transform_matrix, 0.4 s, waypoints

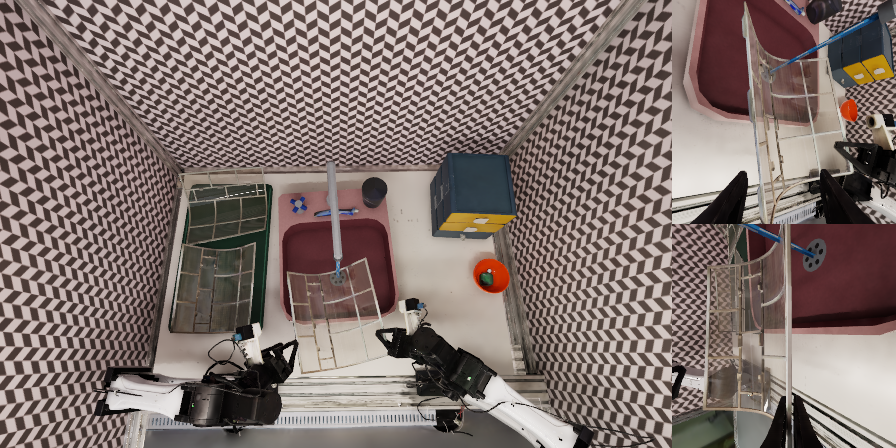R 132 -88 178, 34 72 -60, -1 -64 -77, 2. L 103 150 253, 63 -49 -61, 9 -72 68, 51. Camera 89 27 1150, 35 0 -94, -1 -100 0
right matrix: 0.941 -0.006 0.338 0.132 -0.263 -0.641 0.721 -0.088 0.212 -0.768 -0.605 0.178; gripper: 0.002
left matrix: 0.774 0.092 0.626 0.103 0.483 -0.725 -0.491 0.150 0.408 0.683 -0.606 0.253; gripper: 0.051

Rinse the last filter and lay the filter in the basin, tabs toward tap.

right matrix: 0.898 0.001 0.441 0.149 -0.352 -0.600 0.719 -0.084 0.265 -0.800 -0.538 0.201; gripper: 0.000
left matrix: 0.779 0.077 0.623 0.107 0.461 -0.743 -0.485 0.147 0.426 0.665 -0.614 0.246; gripper: 0.052
